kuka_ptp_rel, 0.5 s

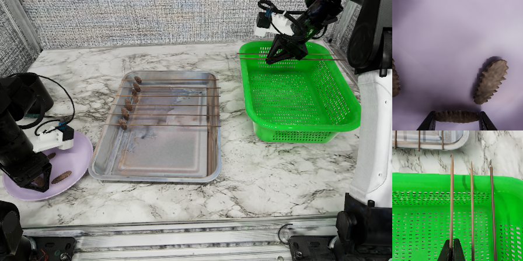R joints -3 134 124 -74 -33 -89, 481 -239 114, 11 54 -83, 99 -7 9, 2. L joints 5 74 35 -56 -3 40, 151 328 23, -9 4 -100, -57 -82 2, 43. Camera -124 -39 500, 66 2 -75, 0 -100 -2

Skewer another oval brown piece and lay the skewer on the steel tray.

R: PTP_REL {A1 0.00, A2 0.11, A3 0.96, A4 -0.92, A5 0.01, A6 0.00}
R: GRIP(0.0)
L: PTP_REL {A1 0.22, A2 -0.26, A3 0.61, A4 -0.84, A5 0.01, A6 0.22}
L: GRIP(42.1)
